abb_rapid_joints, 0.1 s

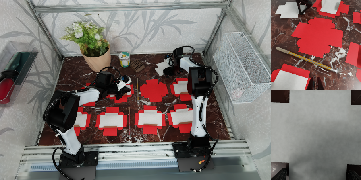R joints -2 136 104 -38 -8 -19, 534 -289 14, 36 13 -93, 34 -94 0, 85. L joints -25 105 57 6 37 30, 362 18 100, 26 -80 -54, -95 -31 1, 2. Camera -154 3 903, 54 -3 -84, -8 -100 -2
T_ROB_R: MoveAbsJ [-1.6,135.6,104.5,-37.9,-8.3,-19.2], vmax, fine, tool0;
T_ROB_R: g_MoveTo 85.2;
T_ROB_L: MoveAbsJ [-24.8,105.3,56.9,6.4,37.4,29.5], vmax, fine, tool0;
T_ROB_L: g_MoveTo 1.9;

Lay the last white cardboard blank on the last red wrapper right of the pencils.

T_ROB_R: g_MoveTo 84.9;
T_ROB_L: g_MoveTo 2.2;
